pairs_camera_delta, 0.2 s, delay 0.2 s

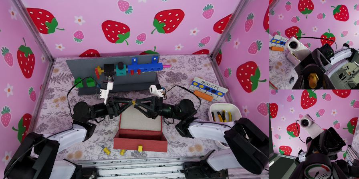R 16 61 691, -97 -23 -8, -19 47 86, 41. L -21 53 687, 96 -27 -1, 5 22 -97, 29. Camera 874, 1 -55 -84

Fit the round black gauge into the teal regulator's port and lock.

R: position x=+0 y=-1 z=-1 rotation rx=+0.3 ry=-0.3 rz=+0.2 grip=-41 | L: position x=-19 y=+7 z=+1 rotation rx=-0.1 ry=-1.0 rz=-1.4 grip=+1
